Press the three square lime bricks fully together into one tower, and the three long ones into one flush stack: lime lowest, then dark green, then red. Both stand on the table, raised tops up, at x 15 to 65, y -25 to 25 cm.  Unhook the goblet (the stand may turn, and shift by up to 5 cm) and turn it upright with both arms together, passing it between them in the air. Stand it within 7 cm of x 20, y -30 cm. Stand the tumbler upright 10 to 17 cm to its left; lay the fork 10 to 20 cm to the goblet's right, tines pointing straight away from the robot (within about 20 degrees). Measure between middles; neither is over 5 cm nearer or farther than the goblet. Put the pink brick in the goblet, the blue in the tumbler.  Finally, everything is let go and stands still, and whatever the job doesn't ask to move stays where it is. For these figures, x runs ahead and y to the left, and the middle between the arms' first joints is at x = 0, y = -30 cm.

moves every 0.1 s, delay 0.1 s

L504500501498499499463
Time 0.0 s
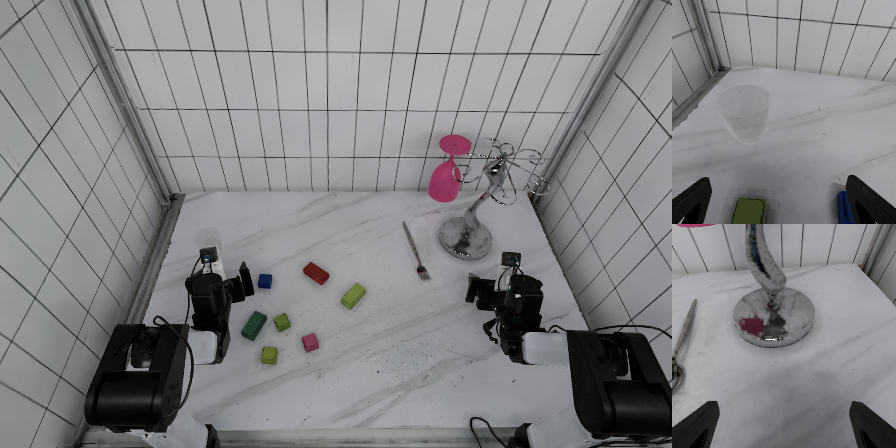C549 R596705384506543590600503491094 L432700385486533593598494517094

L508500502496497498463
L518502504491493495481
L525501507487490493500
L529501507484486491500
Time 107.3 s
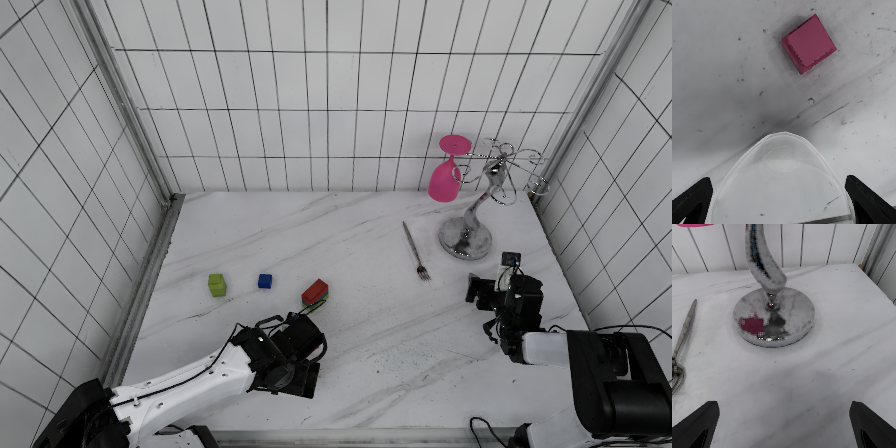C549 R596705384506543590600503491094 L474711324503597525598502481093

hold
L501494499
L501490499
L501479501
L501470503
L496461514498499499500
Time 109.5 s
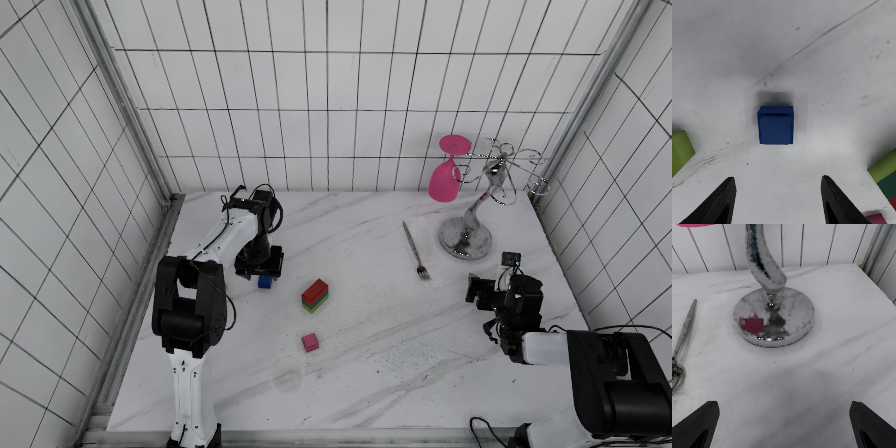C549 R596705384506543590600503491094 L454710386497600503600503498058

L497507509495502498500
L499504500495502497500
L500503497496502497500
L502502496497502497500
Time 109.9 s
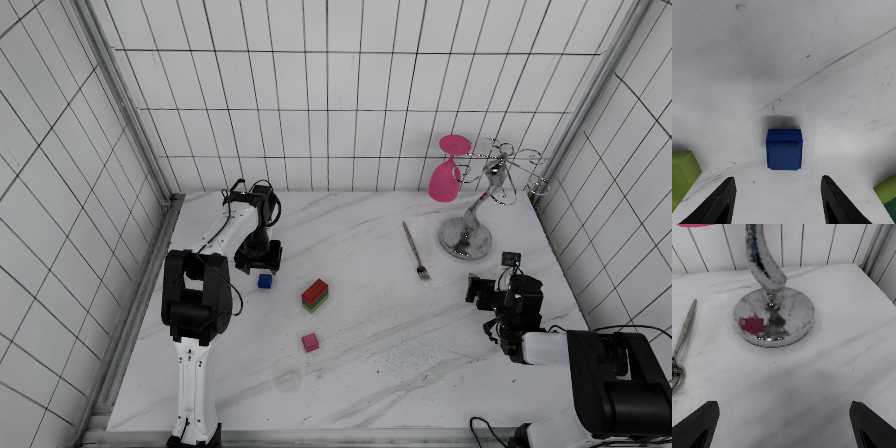C549 R596705384506543590600503491094 L453711389497600501600503498058

L502502497497502497500
L502502497497502497500
L502502498497502498500
L502503498498502498500
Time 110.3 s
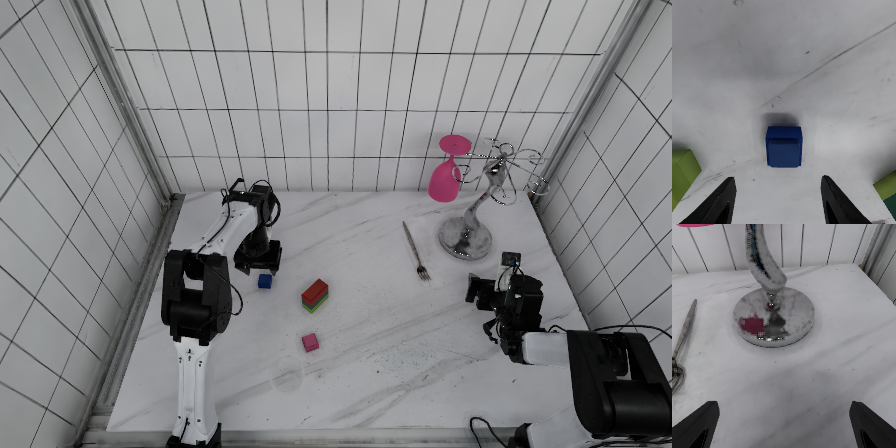C549 R596705384506543590600503491094 L453711389498600500600502497058

L501502498
L501501498
L500501499
hold
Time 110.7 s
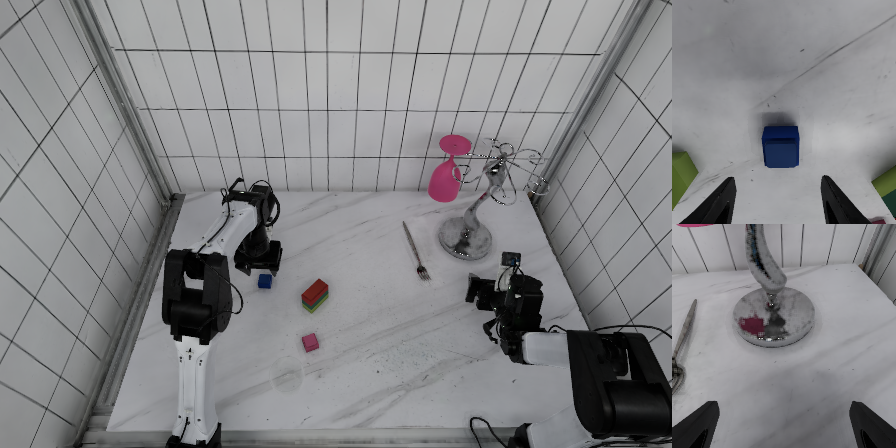C549 R596705384506543590600503491094 L453711389499600499600501495058

hold
L500505500
L501509500
L501516500
L501523500
L501523501
L501521503
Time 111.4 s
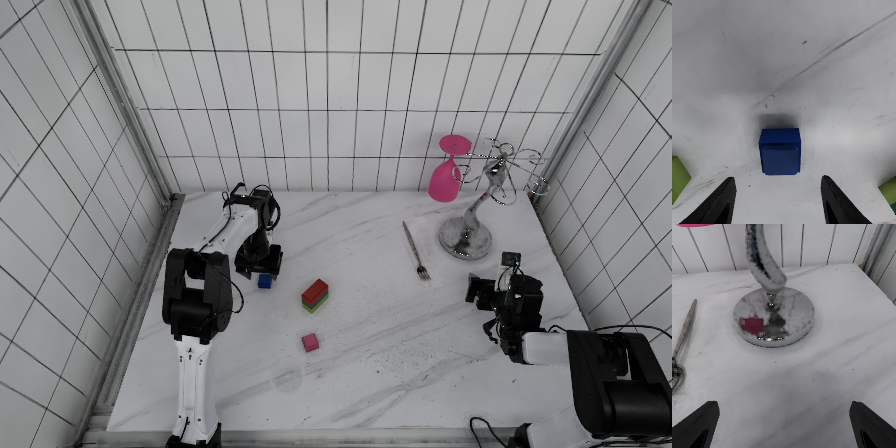C549 R596705384506543590600503491094 L453715387499600497600501495058

L501514505
L501510505
L501507504
L501505503
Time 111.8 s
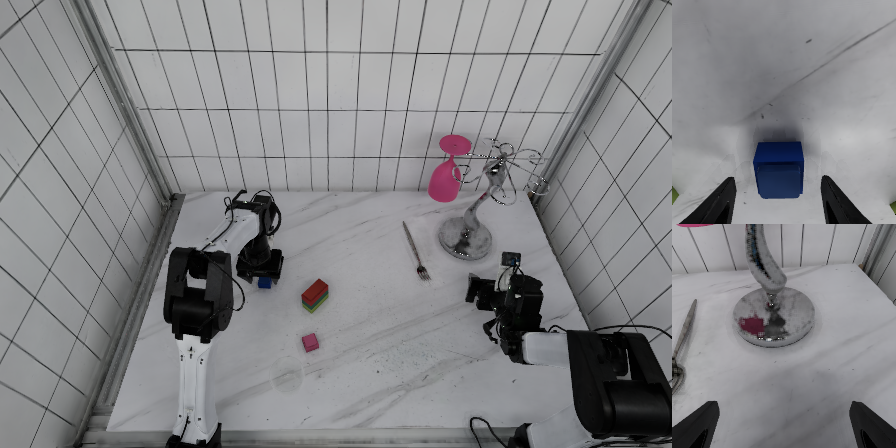C549 R596705384506543590600503491094 L453719388499600498600501495058

L501505502
L501504502
L501504501
L501504501
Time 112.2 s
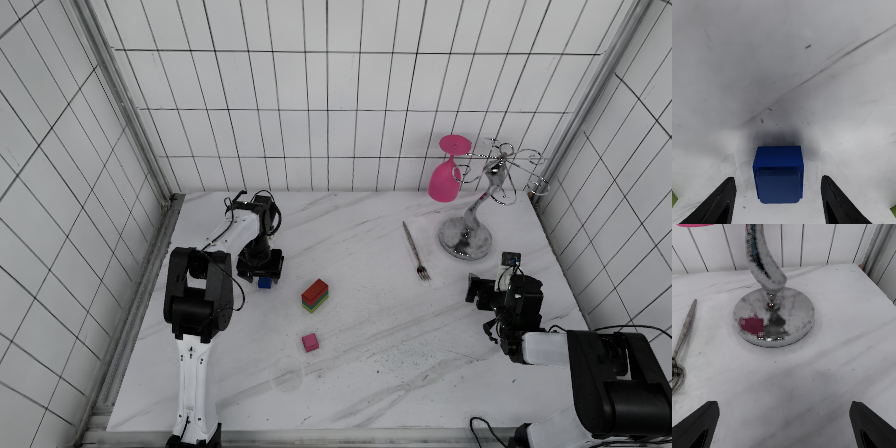C549 R596705384506543590600503491094 L453719388499600499600501495058

L500502500
hold
hold
hold
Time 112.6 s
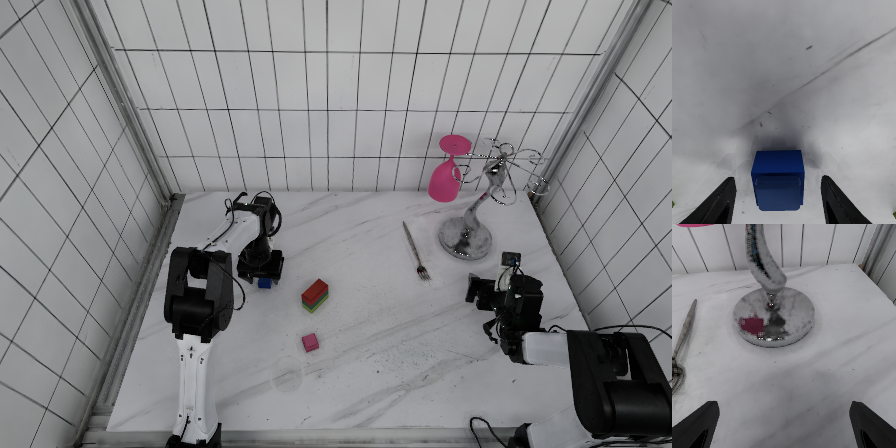C549 R596705384506543590600503491094 L453720388499600499600501495058

hold
L501499500500500500460
L501499500500500500460
L500500500500500500461
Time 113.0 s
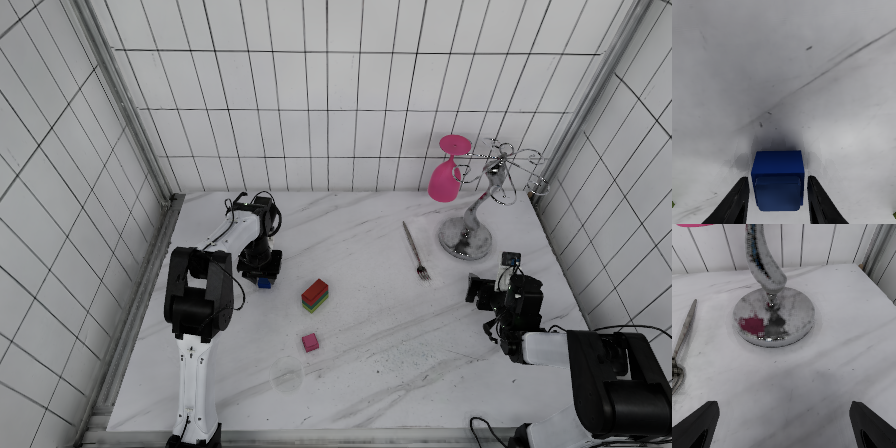C549 R596705384506543590600503491094 L453720388499600499600501495031

L500500500500500500470
L500499500500500500470
L500500500500500500470
L500490501
L500481501502500500490
L503461495503500500490
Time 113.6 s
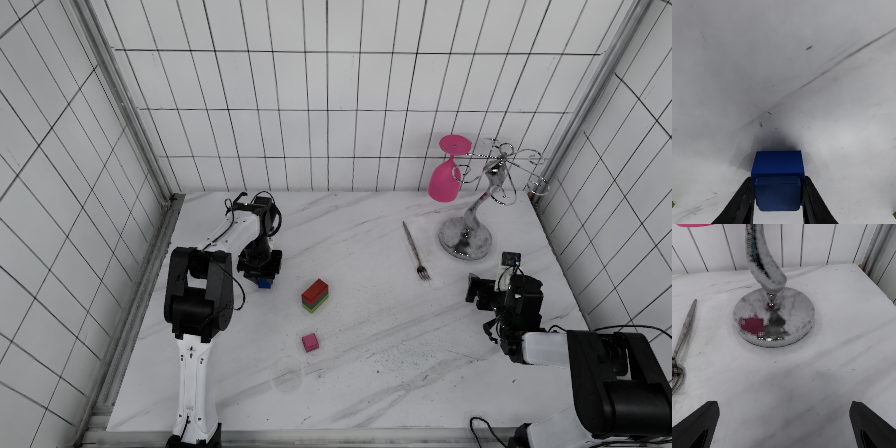C549 R596705384506543590600503491094 L453720388499600498600501495031

L505444489505500499490
L511436470507499499490
L517435455508499498490
L521448439505499499490
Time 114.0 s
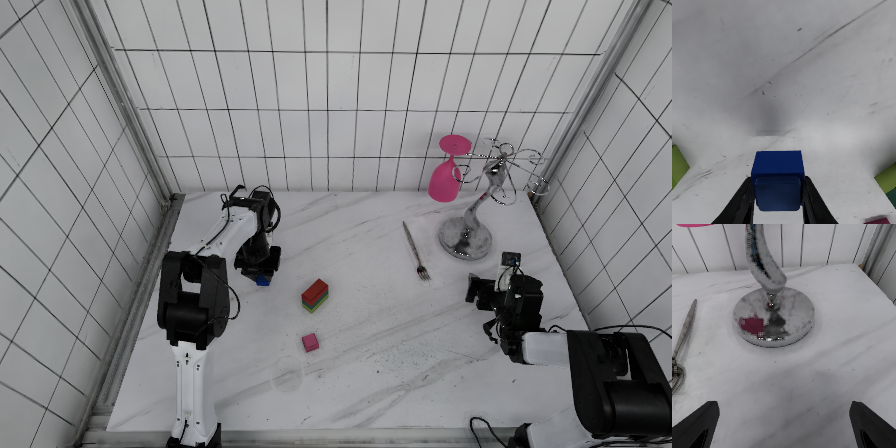C549 R596705384506543590600503491094 L455707381500600502600500495031

L522463435502498499490
L520473436501496499490
L519475436500495499490
L519474436501495499490
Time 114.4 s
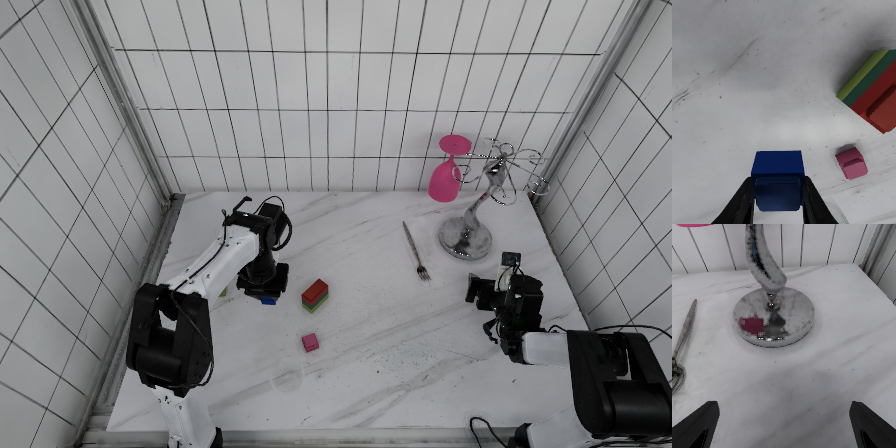C549 R596705384506543590600503491094 L462699362500600502600500494031

L519474436501495499490
L518483434500495499490
L517492433498494499490
L514503440497494500490
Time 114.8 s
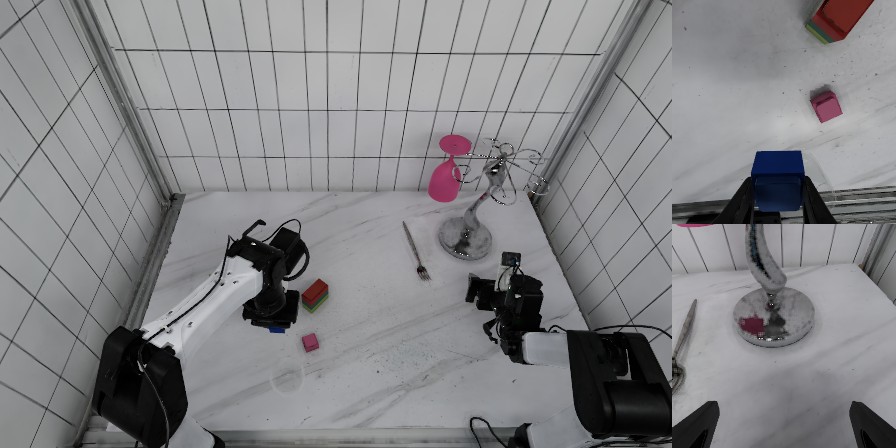C549 R596705384506543590600503491094 L471693339501600503600499493031

L513509448497494501490
L508509464498494501490
L506507476499494501490
L503501490501494499490
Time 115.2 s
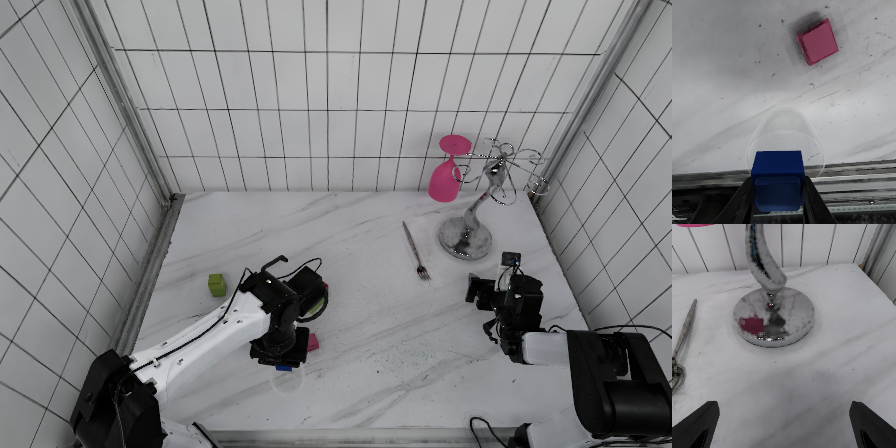C549 R596705384506543590600503491094 L474697324498600498600502494031

L502497497502495498490
L501495500502496498490
L501495500502498498490
L500495500502499498490
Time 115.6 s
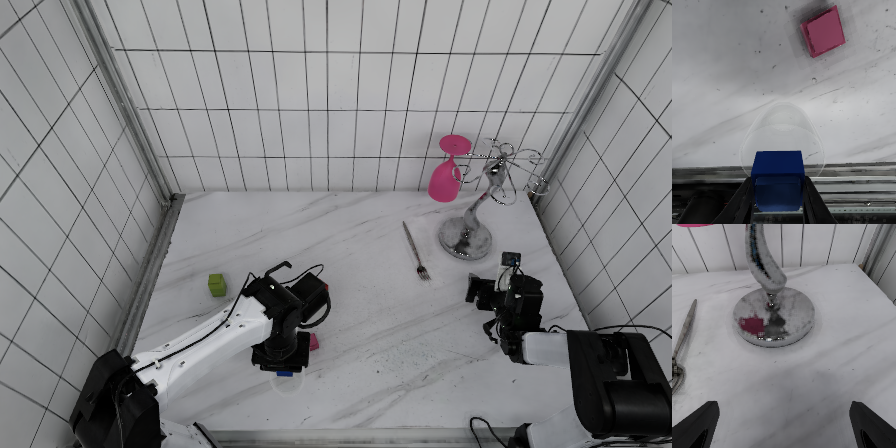C549 R596705384506543590600503491094 L475698324497600497600503497031

L500495500502499498490
L500495500
L500497500
hold
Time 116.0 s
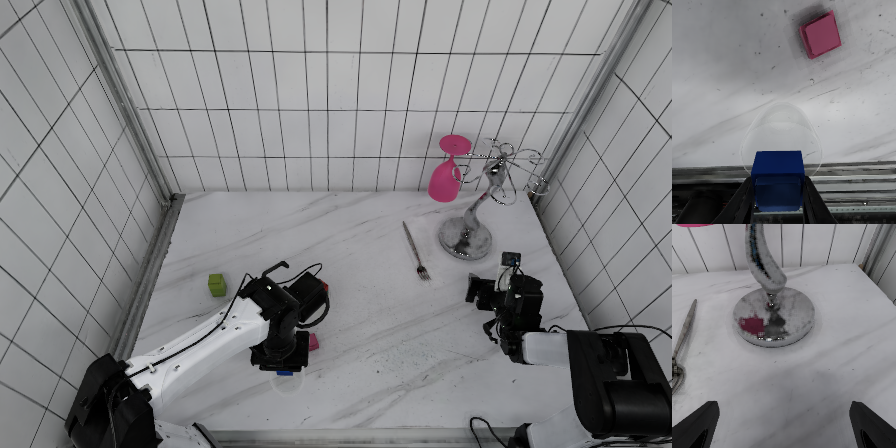C549 R596705384506543590600503491094 L475697324499600499600501498031

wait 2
L501503499
L501506499
L501514499
L501520499
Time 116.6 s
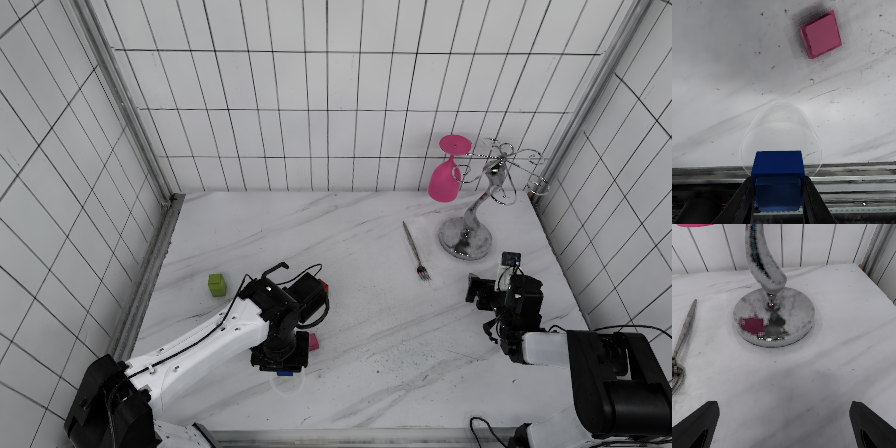C549 R596705384506543590600503491094 L474698323499600499600501499031

L502524500
L504524502
L505522504
L505521504
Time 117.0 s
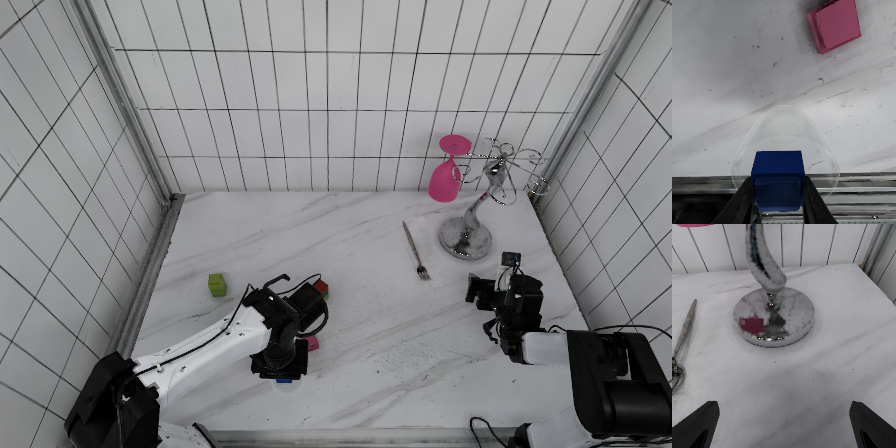C549 R596705384506543590600503491094 L474705322499600499600501499031

L504519504
L503517503
L503513503
L502510502
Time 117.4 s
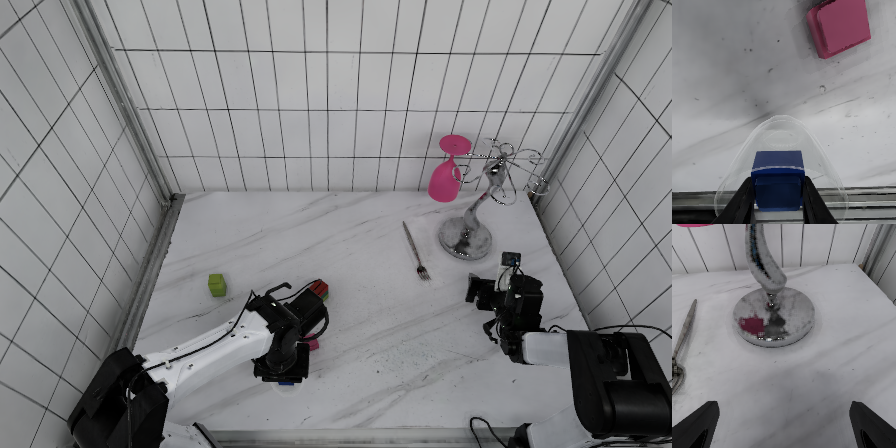C549 R596705384506543590600503491094 L475709323500600499600500499031

L502507501
L501506500
L500505500
L500505499
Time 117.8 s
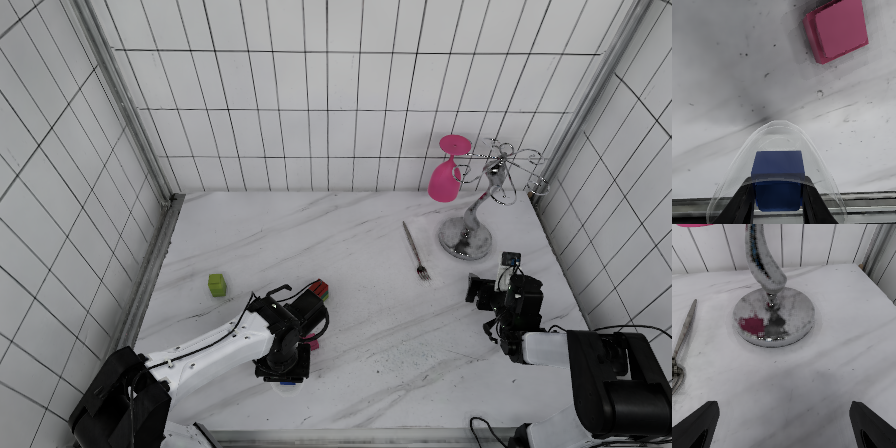C549 R596705384506543590600503491094 L475710323500600500600500499031

L499505499
L499504499
L500503500
hold
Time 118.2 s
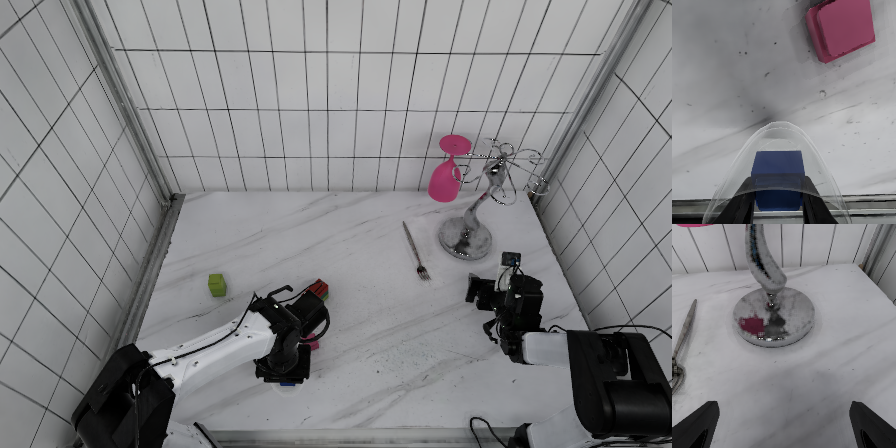C549 R596705384506543590600503491094 L475711323499600499600501499031

hold
hold
hold
R496498500498499500460 L500499500500500500514
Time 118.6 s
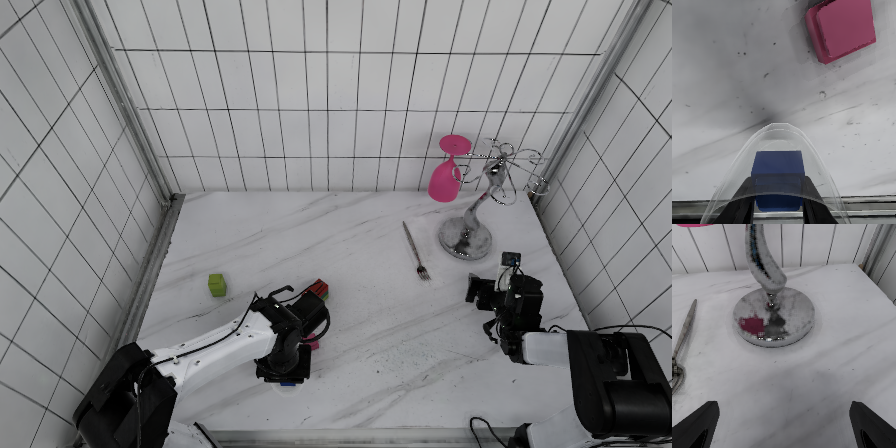C549 R596705384506543590600503491094 L475711323499600499600501499031

R491497501496499500460 L500499500500500500506
R481499502488497500462
R471498504483495499482 L499502499
R465500503477495499490 L499497499
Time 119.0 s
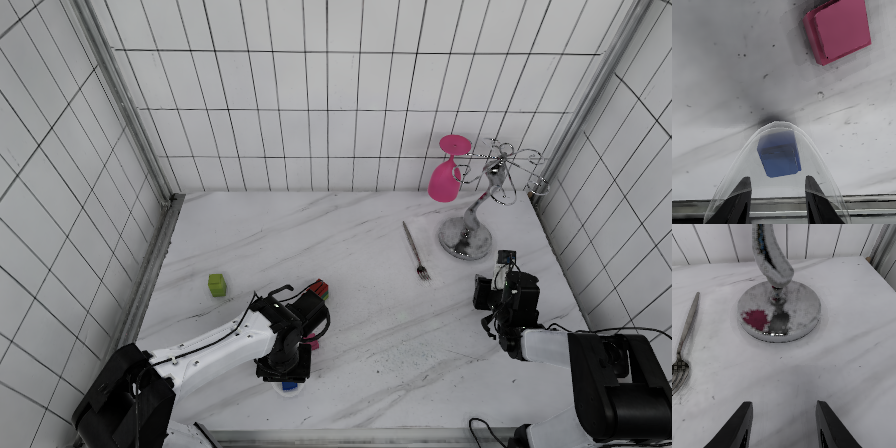C549 R593705385504548587600502494042 L475711324500600500600500499036

R464508497473495499500 L499492499500500500500
R466514493469496499500 L499480499
R468519491467496498500 L499468499501501500500
R470524493466497497500 L497456501505503498500
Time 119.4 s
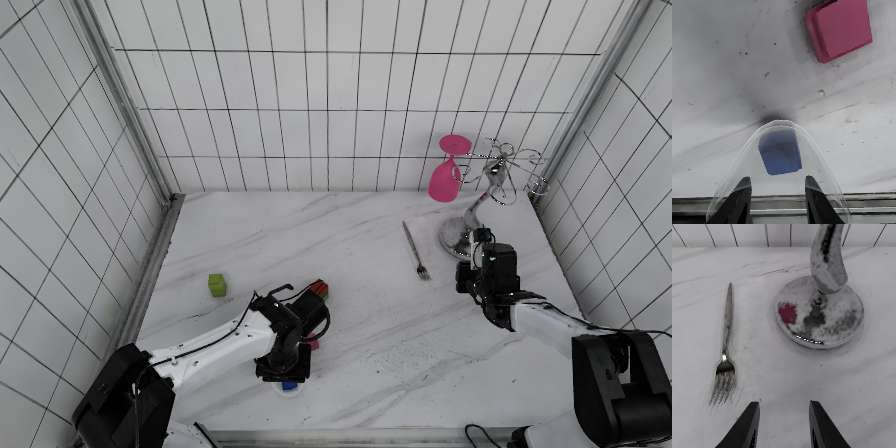C549 R578700390497566575600502503037 L475708323499600499600501499036

R472526493466496497500 L493450502508505497500
R475525497467496496500 L482450503514510496500
R477522501468496496500 L474452505518514497500
R478521506469495496500 L467458508522519498500
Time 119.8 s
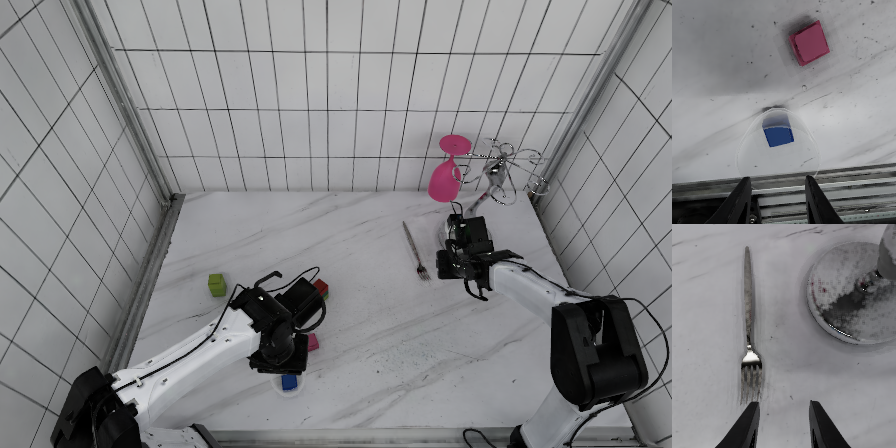C549 R570703394496582558600500507037 L474696324505600508600495493036

R478521508470495496500 L465463512523522500500
R480521509470495496500 L469473512520522502500
R482521508470494495500 L473481510517521504500
R485519503472494496500 L482490508511518504500
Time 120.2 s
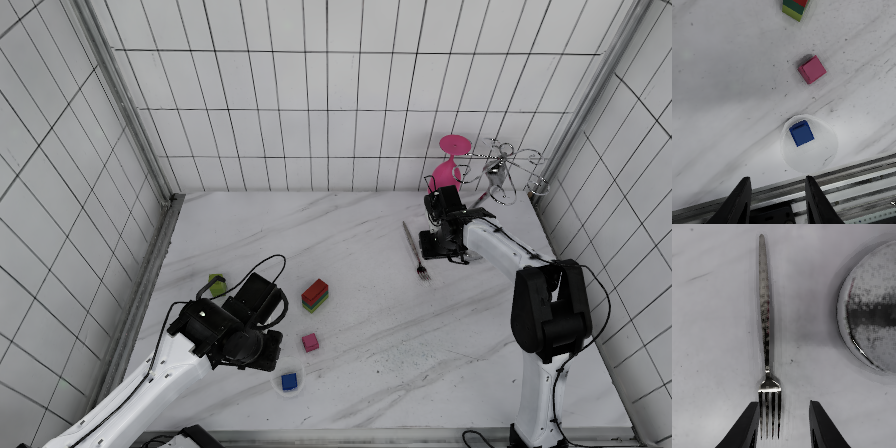C549 R562706406496592539599500511037 L465685327512595528597495477036

R488518496473494496500 L489493508508514504500
R493517486477495496500 L496495507506510502500
R495514481480496496500 L500495505505507500500
R498513475483496497500 L501495505504504499500
